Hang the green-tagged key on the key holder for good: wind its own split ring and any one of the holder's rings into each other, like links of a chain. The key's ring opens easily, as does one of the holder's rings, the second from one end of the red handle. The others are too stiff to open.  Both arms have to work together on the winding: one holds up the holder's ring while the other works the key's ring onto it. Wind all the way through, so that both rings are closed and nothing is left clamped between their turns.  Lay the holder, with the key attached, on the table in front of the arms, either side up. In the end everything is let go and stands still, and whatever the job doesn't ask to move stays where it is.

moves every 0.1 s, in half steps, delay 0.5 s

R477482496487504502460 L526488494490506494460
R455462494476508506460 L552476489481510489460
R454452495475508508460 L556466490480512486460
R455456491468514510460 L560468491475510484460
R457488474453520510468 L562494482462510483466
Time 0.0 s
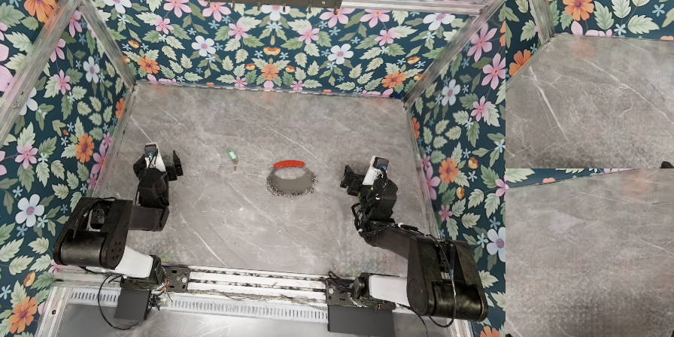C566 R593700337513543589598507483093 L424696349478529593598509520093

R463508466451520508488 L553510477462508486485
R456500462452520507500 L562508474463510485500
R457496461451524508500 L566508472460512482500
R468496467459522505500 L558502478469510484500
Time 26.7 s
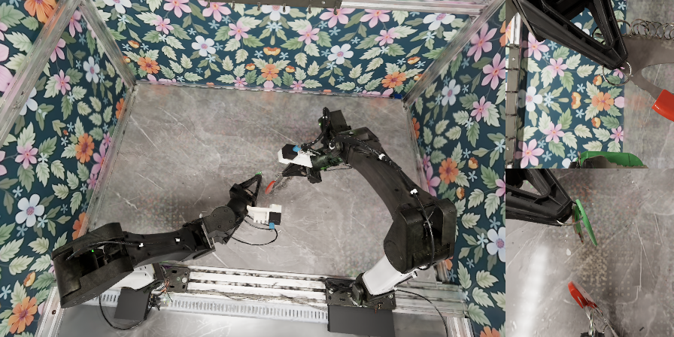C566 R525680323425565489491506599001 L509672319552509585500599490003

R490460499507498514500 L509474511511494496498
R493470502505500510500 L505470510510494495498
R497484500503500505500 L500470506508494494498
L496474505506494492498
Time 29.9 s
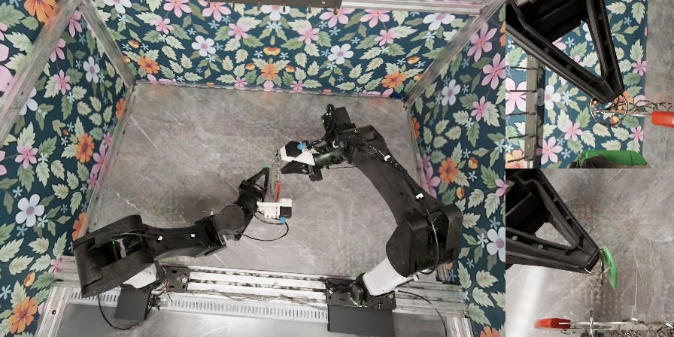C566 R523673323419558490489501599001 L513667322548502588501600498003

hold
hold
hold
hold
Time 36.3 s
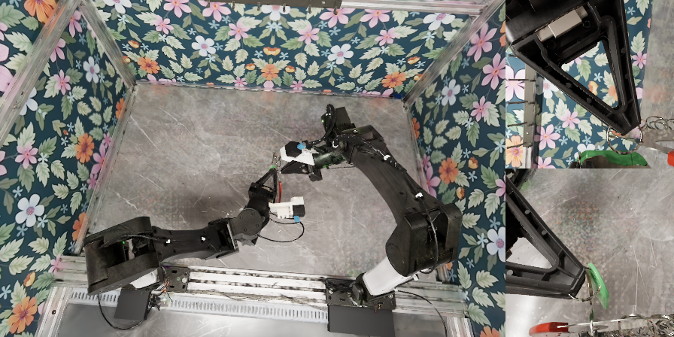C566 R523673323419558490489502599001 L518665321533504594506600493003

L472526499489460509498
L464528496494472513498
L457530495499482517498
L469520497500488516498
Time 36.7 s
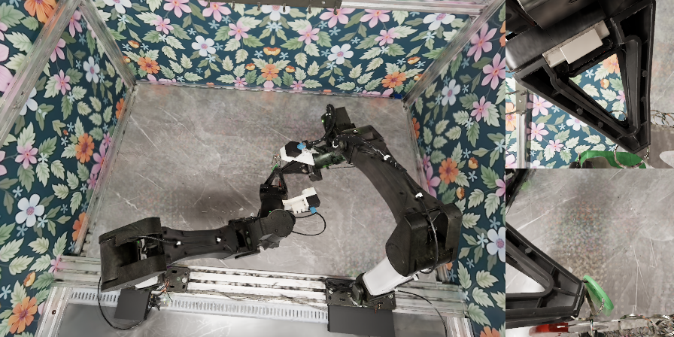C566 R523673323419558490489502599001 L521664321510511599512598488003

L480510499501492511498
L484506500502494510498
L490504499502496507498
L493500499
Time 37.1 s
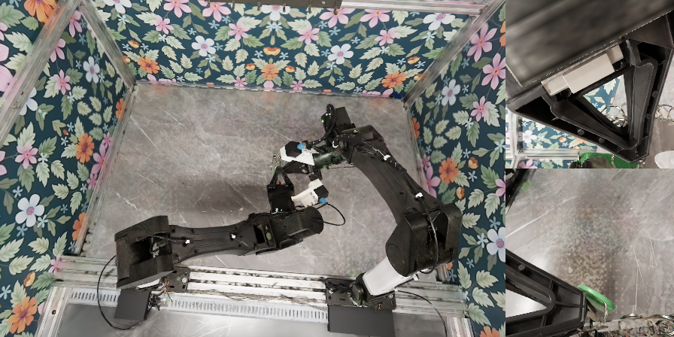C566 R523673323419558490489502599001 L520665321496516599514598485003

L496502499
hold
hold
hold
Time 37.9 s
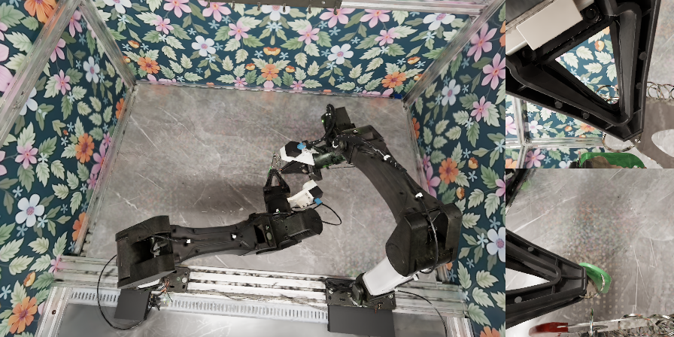C566 R523673323419558490489502599001 L517666321492515599511598486003

L413498492472498490498
L416500497465496486498
L424516503455492485498
L429528503448492487498
R500500500500496500500 L439534501443492483498
R500500500500494500500 L446530496442492482498
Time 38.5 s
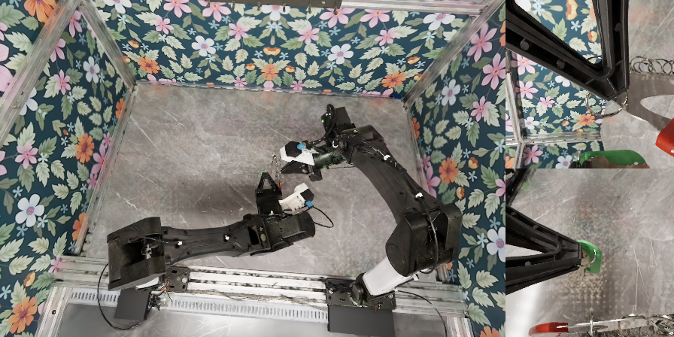C566 R523673323419558490489502599001 L508668319491521597509598480003

R500498500500492500500 L454530495442492479498
R501498496500490500500 L461532493442492479498
R501498493499490502500 L471536491442492479498
R501500493497488500500 L476534488442494479498
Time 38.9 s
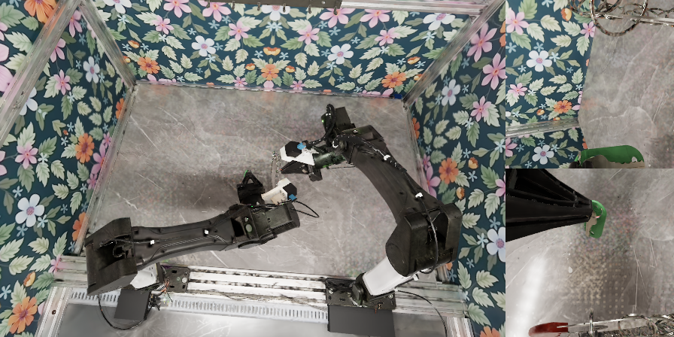C566 R523673323419558490489502599001 L498672321487541590514591461003

R501500493497488500500 L488534487442494479498
R501498493497488500500 L493536486442494479498
R502498488496488502500 L498542487440494481498
R502496488496488502500 L500550484438494484498
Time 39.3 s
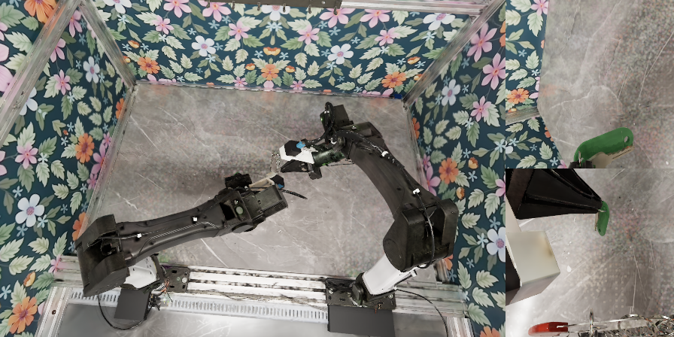C566 R523673324420558487485500599001 L490678322485564575522576439003

R502498488496488502500 L501554483438496484498
R502498488494490500500 L503552481439496485498
R503498487493490502500 L503550481439498482498
R502496488493490502500 L504548483439498482498
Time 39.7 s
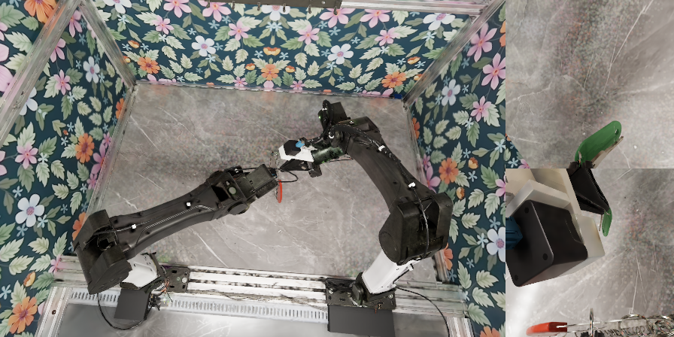C566 R523673324421559484479499598001 L488683323488582556532557424003

R502498488493488502500 L507548482439498482498
R502498488493488502500 L508548481439496482498
R502498486493492502500 L500542497455500485498
R503496484493496502500 L490534512471502488498
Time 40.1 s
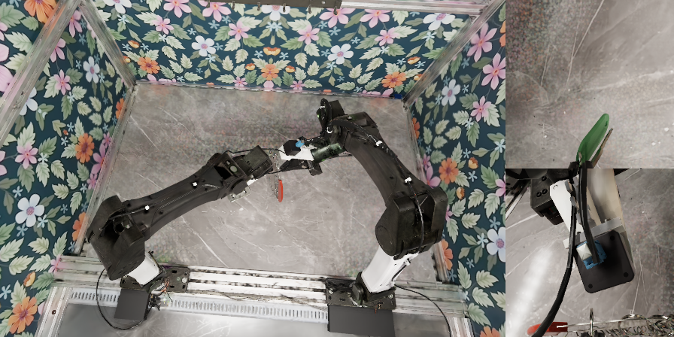C566 R523673324422559479474499596001 L486694323490596528540529413003

R503496484492498501500 L481526529482502490498
R502496486492498501500 L483522541489504491498
R503496487493498502500 L485526545492504491498
R501496490494500500500 L488530539494504492498
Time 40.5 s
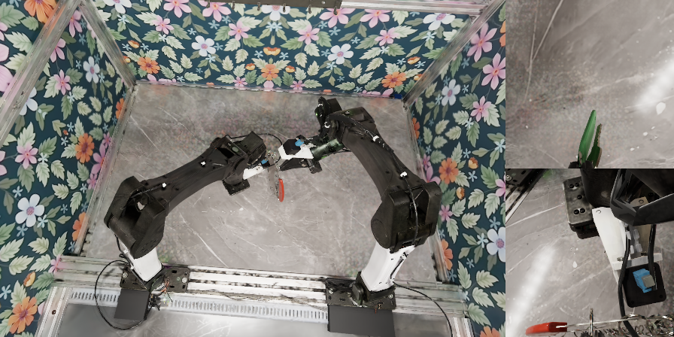C566 R523674325423559476469499595001 L486702325494600506544509411003

R500496494 L494526526494504492498
L500522521495504490498
L504516517498504490498
L504516517498504490498
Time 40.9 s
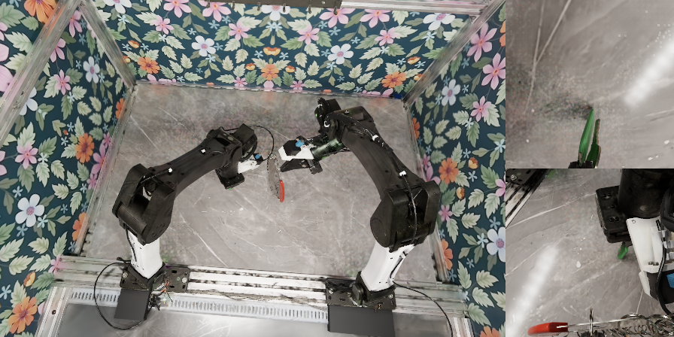C566 R523673324423559474468500595001 L482707331494600501545503411003

L504512511496502492498
L503514505494502492498
L502514501494502492498
L503514500494502492498
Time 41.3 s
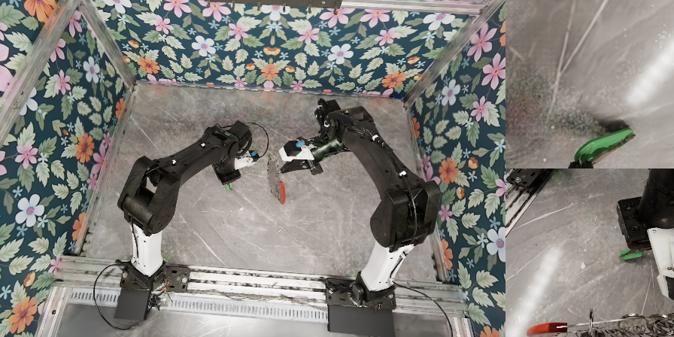C566 R523673323423558473468501595001 L479712335494600500544503410003

L501514498494500492498
L502516494492500494498
L501518490491500495498
L499516489491500495498
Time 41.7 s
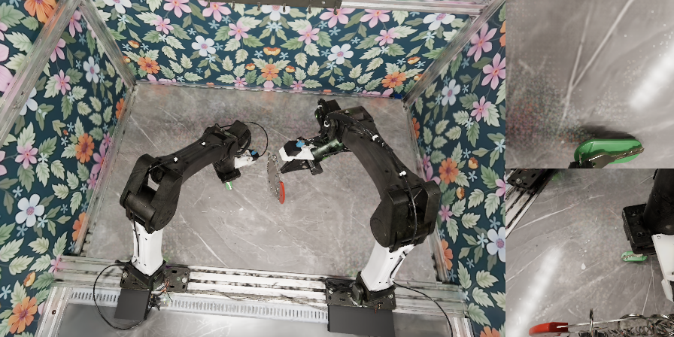C566 R523673323423558473468501595001 L479714336495600501544503410003

L498514487491500495498
L498510487491500495498
L498508487491500495498
L498508487491500495498
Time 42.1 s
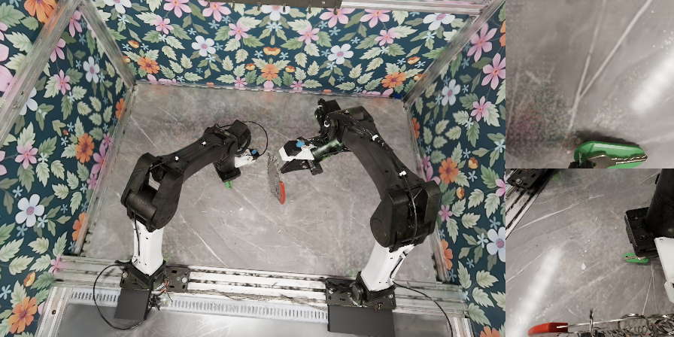C566 R523673323423558473468502595001 L480715338496600502544504410003

L498508487491500495498
L499506489491500495498
L499504492494500498498
L501504493
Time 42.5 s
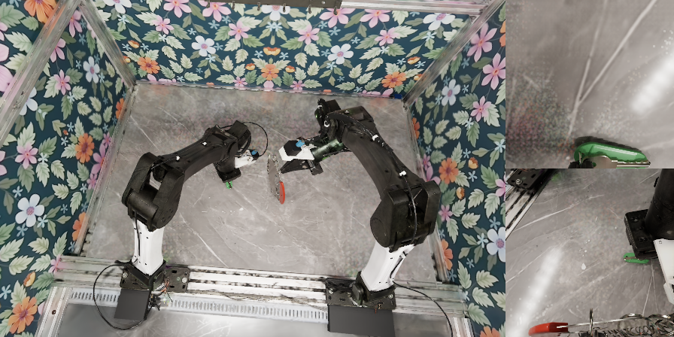C566 R523673323423558473468502595001 L480716338496600502544504410003

L501502493
L502502494
L501502496
L501502496
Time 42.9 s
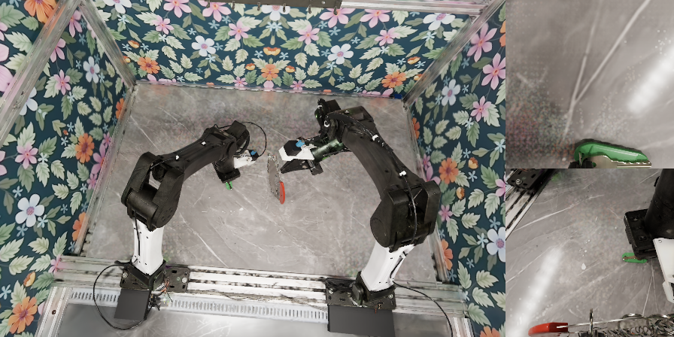C566 R523673323423558473468502595001 L480717337498600500544501410003

L501502496
L501502496
L501502496
L500502497
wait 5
L500504497
L500506497
L498506499
L498506499
L498506499
L498506499
L498506499
L498506499
L498506499
L498506499
L498506499
L497506497
L497506497
L497506497
L497506497
L498504499499500502514
L501500498499500502506
hold
L502486510
L502484510510500488500
L502484510515500476500
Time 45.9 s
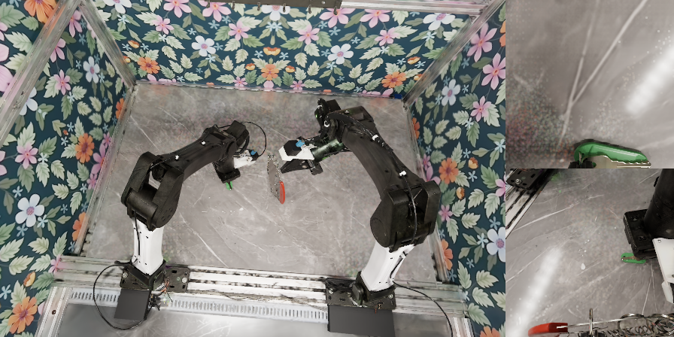C566 R523673323423558473468502595001 L480717337499600499544500410005

L503484505521500463500
L505482510525500455500
L505482515527502452500
L507480516530502452500
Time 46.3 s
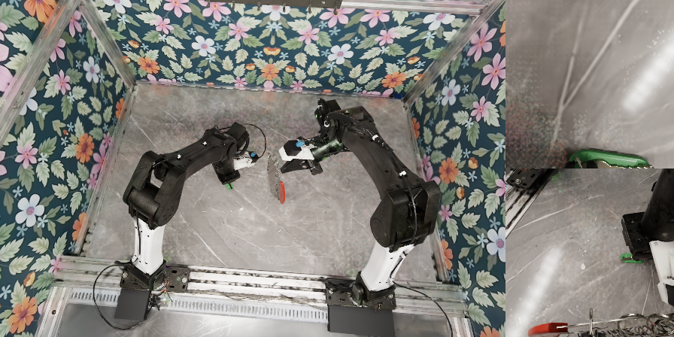C566 R523673323423558473468502595001 L480719336498600497544498410008

L507480516523502467500
L509480518517502480500
L509482518512504492500
L507482514510502495500
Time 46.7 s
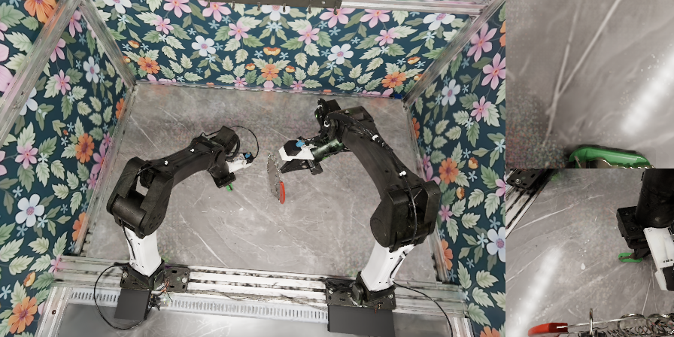C566 R523673323423558473468501595001 L479719334518598506545497411007

L504482514510502495500
L504482514508502496500
L504482514510502498500
L502484513510500498500
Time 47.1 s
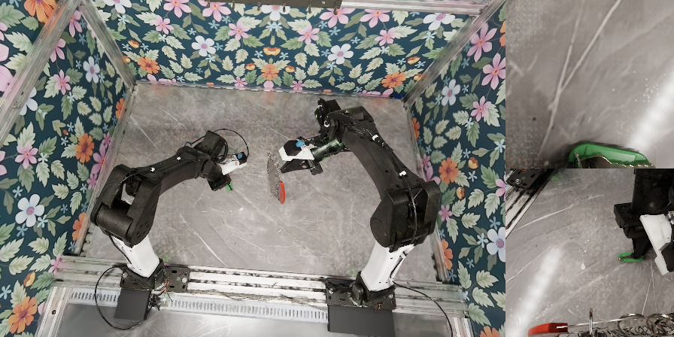C566 R523673323423558473468501595001 L479719334530595511545496411007

L502484513510500498500
L502484513507500498500
L502484513506500500500
L502484513
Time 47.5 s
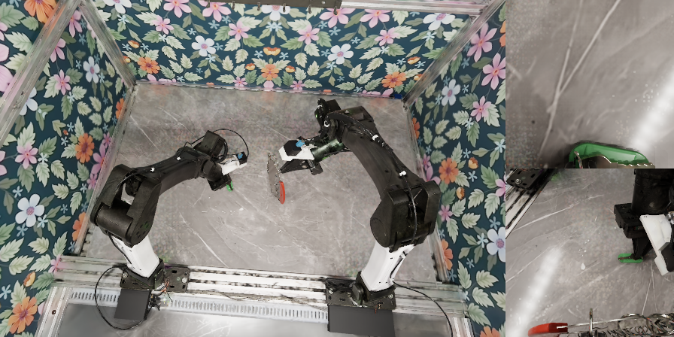C566 R523673323423558473468501595001 L479719334531594511544496410007

L502486513
L502486513
L504486511
L502490510
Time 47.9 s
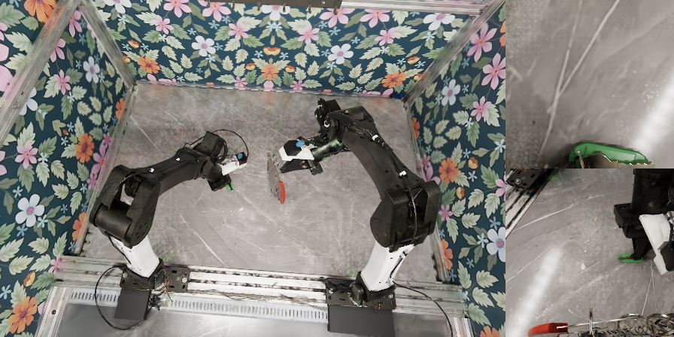C566 R523673323423558473468501595001 L479719334532594512543497410007

L502494504
hold
hold
hold
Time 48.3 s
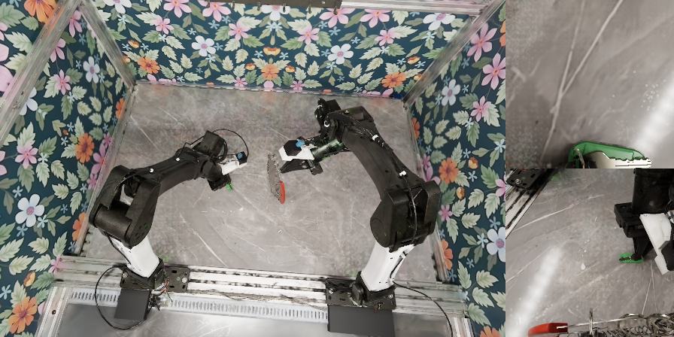C566 R523673323423558473468501595001 L480718335532594513543498410007

hold
L500502497500500500493
L498500499500500500493
hold
